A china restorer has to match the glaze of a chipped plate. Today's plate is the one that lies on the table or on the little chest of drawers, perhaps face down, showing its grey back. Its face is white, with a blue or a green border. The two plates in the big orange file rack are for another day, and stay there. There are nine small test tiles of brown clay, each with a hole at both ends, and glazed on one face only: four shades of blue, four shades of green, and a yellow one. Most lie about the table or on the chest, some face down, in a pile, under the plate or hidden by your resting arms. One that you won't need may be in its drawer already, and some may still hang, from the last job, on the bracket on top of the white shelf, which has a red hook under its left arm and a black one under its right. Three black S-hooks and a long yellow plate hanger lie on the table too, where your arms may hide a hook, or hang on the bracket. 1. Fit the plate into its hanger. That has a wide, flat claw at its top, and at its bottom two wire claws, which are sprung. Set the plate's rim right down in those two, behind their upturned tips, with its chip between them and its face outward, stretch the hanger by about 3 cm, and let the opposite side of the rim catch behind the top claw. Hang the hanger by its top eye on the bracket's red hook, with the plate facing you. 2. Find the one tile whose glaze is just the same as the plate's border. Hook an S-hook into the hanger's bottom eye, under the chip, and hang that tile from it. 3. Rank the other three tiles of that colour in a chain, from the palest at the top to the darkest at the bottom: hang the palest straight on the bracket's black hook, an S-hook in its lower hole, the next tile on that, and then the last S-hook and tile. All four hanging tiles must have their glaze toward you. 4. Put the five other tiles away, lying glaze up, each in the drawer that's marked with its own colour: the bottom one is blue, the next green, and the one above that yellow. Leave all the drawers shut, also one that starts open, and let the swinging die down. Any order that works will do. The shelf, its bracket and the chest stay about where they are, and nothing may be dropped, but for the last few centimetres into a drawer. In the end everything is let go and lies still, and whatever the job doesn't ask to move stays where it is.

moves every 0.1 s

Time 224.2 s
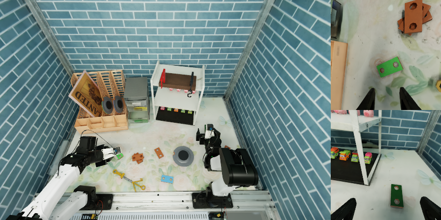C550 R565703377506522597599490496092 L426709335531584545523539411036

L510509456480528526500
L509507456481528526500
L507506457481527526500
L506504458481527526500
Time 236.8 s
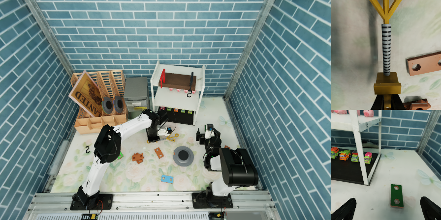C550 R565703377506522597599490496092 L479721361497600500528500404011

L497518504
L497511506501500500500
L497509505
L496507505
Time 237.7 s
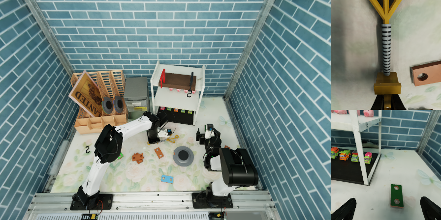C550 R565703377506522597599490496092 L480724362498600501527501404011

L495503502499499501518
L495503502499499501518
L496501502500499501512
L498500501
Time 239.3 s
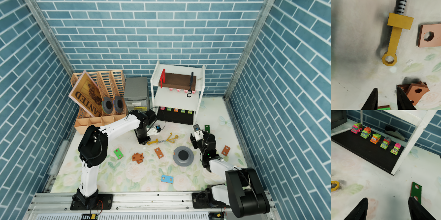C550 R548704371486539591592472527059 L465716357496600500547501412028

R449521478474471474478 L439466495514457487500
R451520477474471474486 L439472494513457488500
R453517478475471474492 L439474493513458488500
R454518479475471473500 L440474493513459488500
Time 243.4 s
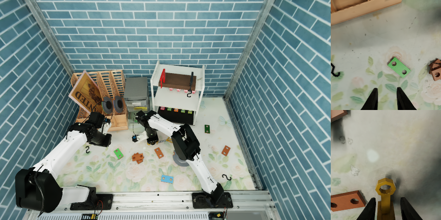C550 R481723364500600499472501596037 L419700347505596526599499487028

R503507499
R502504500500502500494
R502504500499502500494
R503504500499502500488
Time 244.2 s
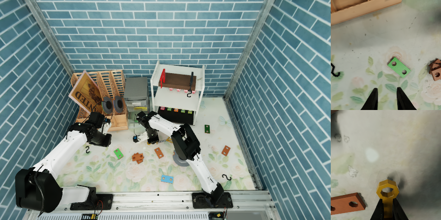C550 R482725364500600498474501596014 L419700347505596526599499487028

R499500500500500500492
R499499500500500500493
R499499500500500500495
R499499500500500500495
R499499500500500500504
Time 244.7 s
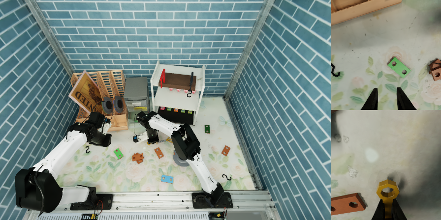C550 R482725364500600498474501597011 L419700347505596526599499487028

hold
hold
hold
R502482498499500499500
R504464495499501498500
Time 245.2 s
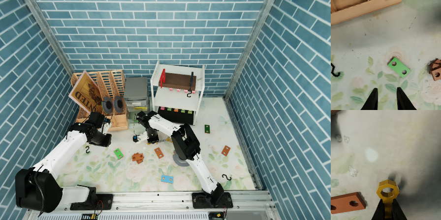C550 R482725364500600498474502597011 L419700347505596526599499487028

R501446501504507503500
R501437506509512508500
R503434510515520515500
R503428515522526521500
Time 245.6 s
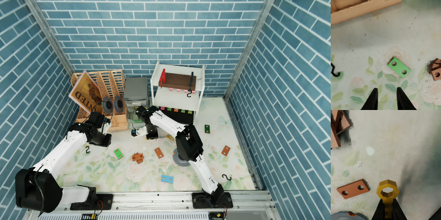C550 R481713365496600503483497599011 L419700347505596526599499487028

R506429518525530524500
R505433523527532525500
R502438525527533526500
R501440524527533526500
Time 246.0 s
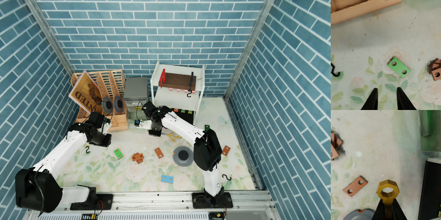C550 R485694366479594528518475595011 L419700347505596526599499487028

R502438524528534526500
R503433525529534527500
R505431525530534528500
R506429523530534528500
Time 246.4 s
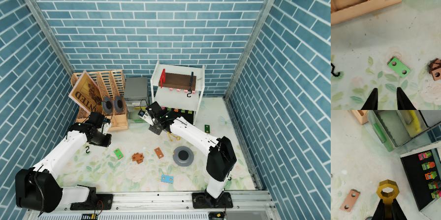C550 R487681371474580555551463578011 L419700347505596526599499487028

R509429523530535529500
R510428523530536529500
R513428522531536529500
R516427521531536530500
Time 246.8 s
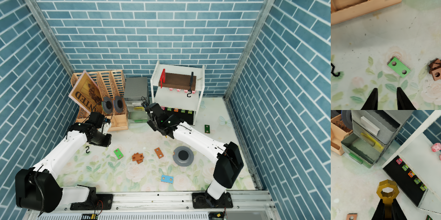C550 R488669375479563575576462553011 L419700347505596526599499487028

R519427519531536530500
R522425518531537530500
R524425516531537531500
R525424515531536531500
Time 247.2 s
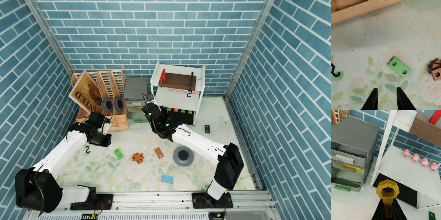C550 R491655380496538593595473515011 L419700347505596526599499487028

R521428515530533529500
R517435514527530527500
R513453508520522520500
R511466502514515514500
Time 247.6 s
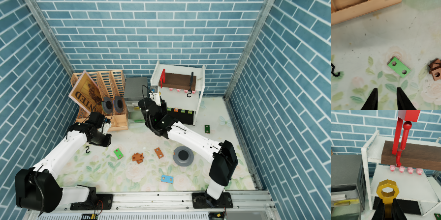C550 R493643385512521597599489490011 L419700347505596526599499487028

R510474498510509510500
R508476497508507509500
R506478497508505508500
R506479497507504507500
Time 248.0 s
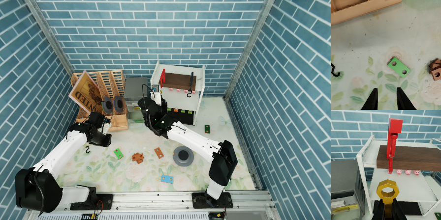C550 R494640385517517597599494484011 L419700347505596526599499487028

R505483498506503506500
R504487498504502504500
R503489498503501503500
R502492498
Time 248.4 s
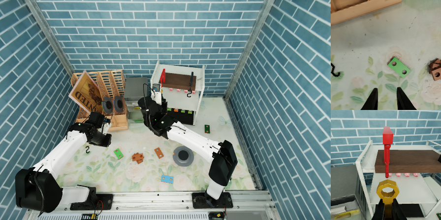C550 R495638385519514597598498481011 L419700347505596526599499487028

R502494498
R502495498
R502496498
R501497499
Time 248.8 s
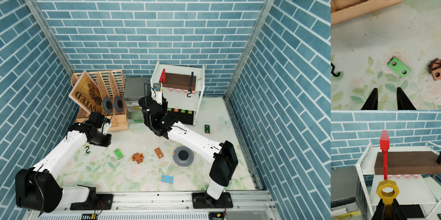C550 R495636385519513597598500481012 L419700347505596526599499487028

hold
hold
R499502500
R499502500
R499502500
R499502500
R499502500
R499502500
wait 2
R500502505498500498500
R501502510496500496500
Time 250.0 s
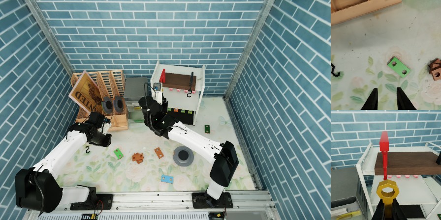C550 R495635385518513597598500482011 L419700347505596526599499487028

R501501510496500496500
R499506508497500496500
R499515512496501495500
R499518515496501495500
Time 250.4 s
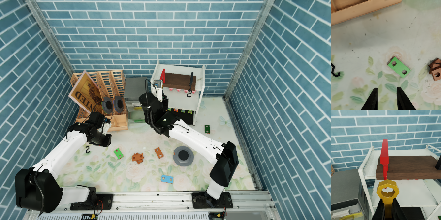C550 R495632385517514598599500483012 L419700347505596526599499487028

R500518519496501495500
R500516519497501496500
R500513515498500496500
R499512514498500497500
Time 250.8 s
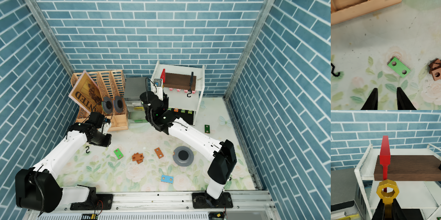C550 R496634388518515597598497483011 L419700347505596526599499487028

R499511514499501497500
R500511515
R499510513
R498509511
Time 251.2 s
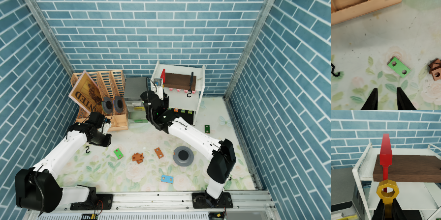C550 R497635390518515597598496483012 L419700347505596526599499487028

R498508509
R498509508
R498511508
R498513508
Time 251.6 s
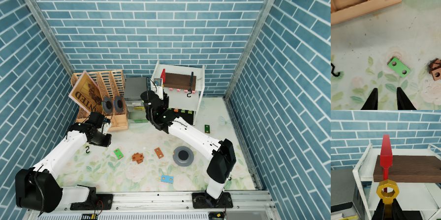C550 R496635390518515597598496483012 L419700347505596526599499487028

R498513508
R498514508
R498515507
R498515507
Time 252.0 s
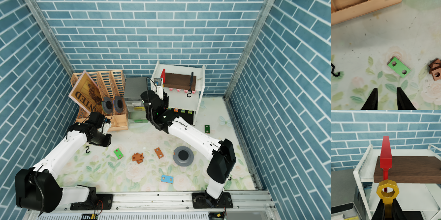C550 R496635390518514597598497483012 L419700347505596526599499487028

R498515507
R499515507498501498500
R500512505
R501508503
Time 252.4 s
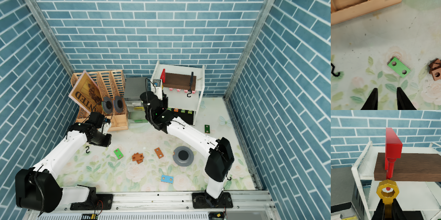C550 R496638392519516597598495482012 L419700347505596526599499487028

hold
R500498499
R500498499
R500498499
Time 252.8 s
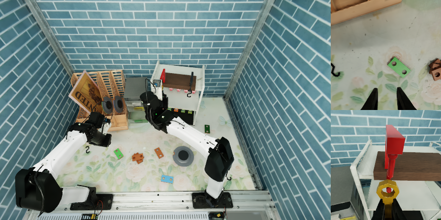C550 R496639392519516597598495482012 L419700347505596526599499487028

R500498499
R500498499
R500498499
R500498499
R500498499
R500498499
R500498499
R500498499
hold
R501498500500500500518
R501498500500500500518
R501498500500500500513
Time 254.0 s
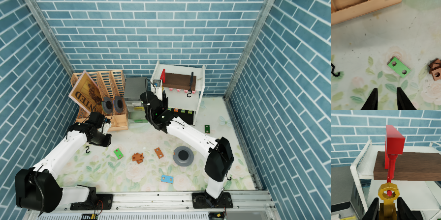C550 R496639392519516597598495482028 L419700347505596526599499487028

hold
hold
hold
hold
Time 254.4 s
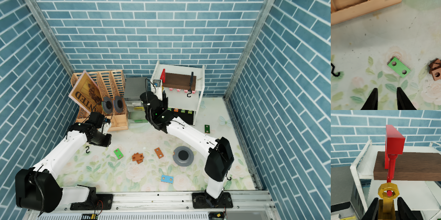C550 R496639392519516597598495482029 L419700347505596526599499487028

hold
hold
R500498499
R500498499
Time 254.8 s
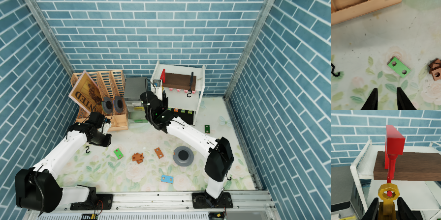C550 R496639392519516597598494482029 L419700347505596526599499487028

hold
R499497482 L515492505507498500500
R497495464501500502500 L530483510513496499500
R518499451 L551471515520496498506
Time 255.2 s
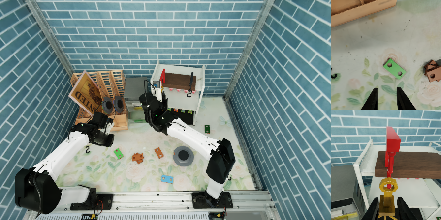C550 R495638387517516597599495484029 L425699347505595530599500486029

R539506447500501501500 L560461520526495496506
R564515454 L564454524529494494507
R573517462500503499500 L564450526531493493500
R573522466499502498500 L565449526531492492506
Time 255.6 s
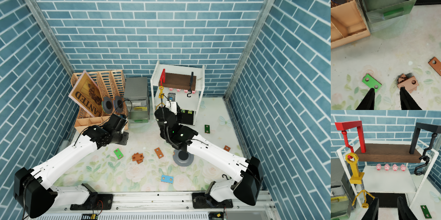C550 R514640370517516597599496484029 L447688351509585551598500482038

R568523469 L565451527531492492500
R563524471499498498500 L565453528530492492500
R561526472498496497500 L565453527530493492500
R559528475497495496500 L566449527531494491500
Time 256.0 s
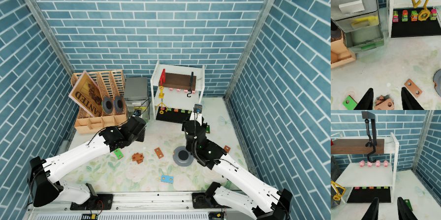C550 R539644360518515597598499482029 L470677358513569571598501481041

R557529477496494495500 L566447526531495491500
R547530482495493494500 L566445526531495491500
R538530486494492494500 L566445525531495491500
R531527490494494495500 L566445524531495491500
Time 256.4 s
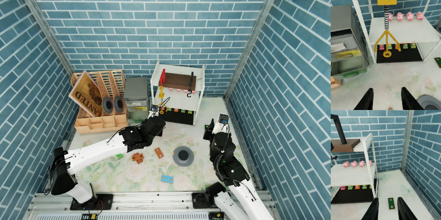C550 R562646351522512597597500478029 L492666366516547587598501481041

R530527493494496495500 L566445522531496492500
R514523498494495496500 L565445521530496492500
R499519502495493497500 L564445520529497492500
R487516506496491498500 L557449516526497492500
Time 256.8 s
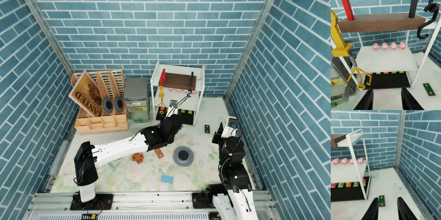C550 R570649349524513596597497477029 L514654374518522596598501482041

R490515505496494499500 L551454513524498493500
R494514504496496499500 L542462509519498494500
R496512504497497499500 L536469506516499494500
R497510503497498499500 L522478502511499495500
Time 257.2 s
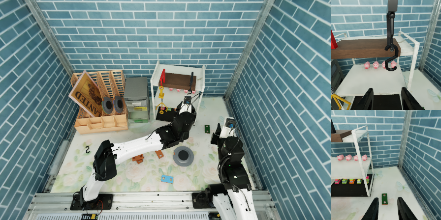C550 R568651349519515597598496481029 L528645379517504598598501483041

R499506503 L511485498507499497500
R500502502 L504490496504499497500
R501501502 L503491495503500497500
L504494495502500497500
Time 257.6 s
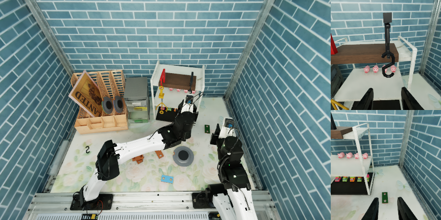C550 R567652350518516597598495482029 L529643380516501599599501484041

L505495495502501497500
L504496496
L503498497
L502501499
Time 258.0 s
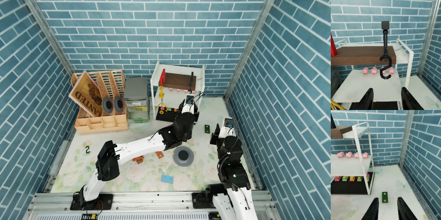C550 R567653350518517597598495482029 L530641378517498599599499483041

L501503500
L501503501
L501503500
L501503500
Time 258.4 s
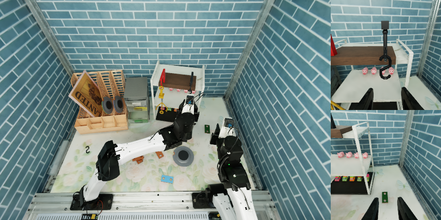C550 R567653350518517597598495482029 L530642378517498599599498483041

L500502500
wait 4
L499503509499497501500
L499503515499494501500
L499503520499493501500
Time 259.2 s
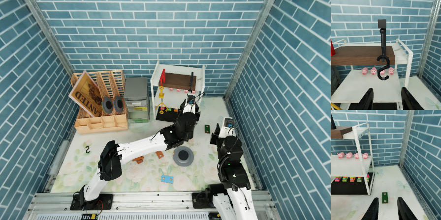C550 R567652350518516597598495482029 L532642380516498599599498484041

L497503517499494502500
L494501517499496502500
L493497517499497501500
L495495516
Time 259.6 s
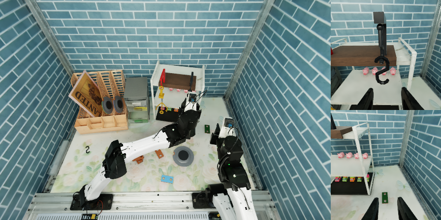C550 R567652350518516597598495482029 L532643383513499599599500487041

L496497512
L497500512
L496501513500499500500
L496499515
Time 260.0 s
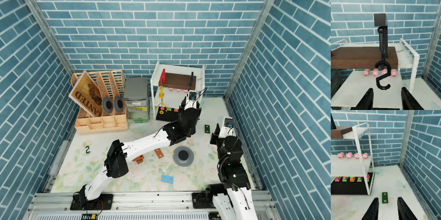C550 R567652350518516597598495482029 L532643385511499599599500489041

L496498514
L497496510
L498496507
L498497505
